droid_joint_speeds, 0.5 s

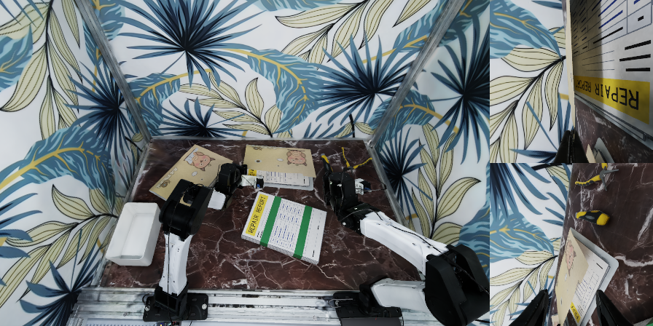R joints 21 74 40 3 25 90, 380 -234 166, 86 -11 -49, -51 -20 -84, 50. L joints -24 124 62 44 3 89, 517 77 76, 85 -42 -33, -31 10 -94, 2. Camera -105 79 896, 62 0 -79, -1 -100 -1

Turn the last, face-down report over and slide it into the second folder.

[0.01, 0.00, 0.01, 0.00, 0.01, 0.00, 0.45, 0.00, 0.00, 0.00, 0.00, 0.00, 0.00, 1.00]
